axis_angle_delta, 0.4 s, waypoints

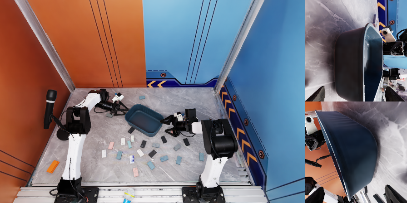R 362 -137 63, 26 86 -43, -26 -37 -89, 82. L 476 120 64, -10 -91 -40, -25 -37 90, 81. Camera -126 -65 872, 65 0 -76, 0 -100 -1

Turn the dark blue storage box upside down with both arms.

right position: 1.7 1.8 -2.1; rotation: -0.05 -0.96 -0.26 1.2; gripper: 8.2
left position: -1.3 -2.1 -2.5; rotation: 0.04 0.92 0.39 1.1; gripper: 8.0
